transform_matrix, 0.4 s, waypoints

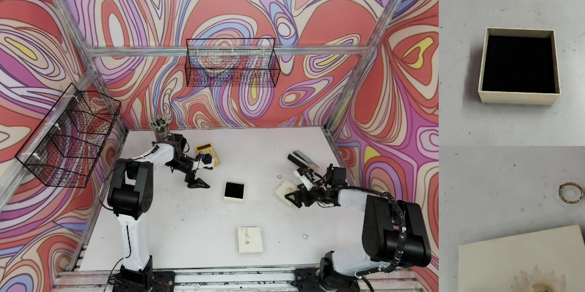R 313 -267 46, 48 55 -69, 58 -78 -22, 90. L 365 94 96, -10 -79 -61, -99 13 1, 90. Camera -116 48 845, 66 0 -75, -2 -100 -1
right matrix: 0.658 0.581 0.479 0.313 0.296 -0.784 0.545 -0.267 0.692 -0.217 -0.688 0.046; gripper: 0.090
left matrix: -0.071 -0.992 -0.105 0.365 -0.601 0.126 -0.789 0.094 0.796 0.007 -0.606 0.096; gripper: 0.090

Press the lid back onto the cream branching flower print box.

right matrix: 0.653 0.579 0.488 0.325 0.296 -0.788 0.539 -0.267 0.697 -0.208 -0.686 0.039; gripper: 0.091
left matrix: -0.075 -0.983 -0.165 0.360 -0.403 0.181 -0.897 0.109 0.912 -0.001 -0.410 0.087; gripper: 0.091
